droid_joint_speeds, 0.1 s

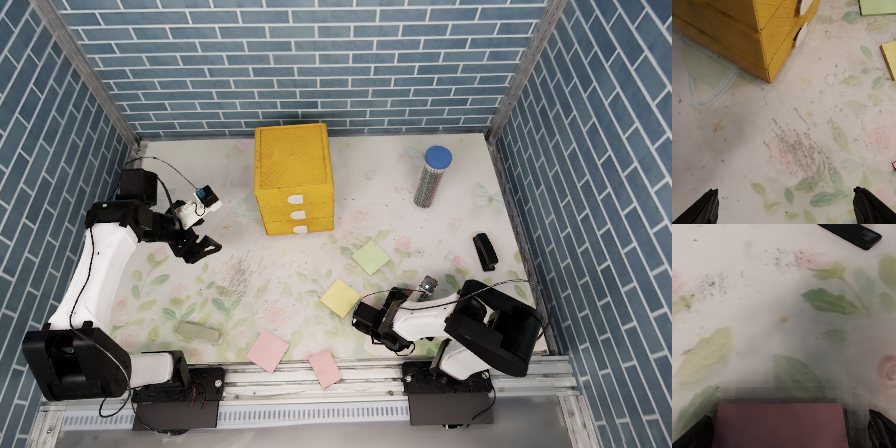R joints 59 83 19 -33 52 99, 178 -269 20, 62 -49 -61, -61 -79 2, 92. L joints 1 77 69 -62 29 51, 289 232 201, 30 -47 -83, -82 -57 2, 84. Camera -144 -44 986, 50 -2 -87, -3 -100 0

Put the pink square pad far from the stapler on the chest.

[-0.03, -0.02, 0.00, 0.01, 0.00, -0.04, 0.00, 0.00, 0.00, 0.00, 0.00, 0.00, 0.00, 0.11]
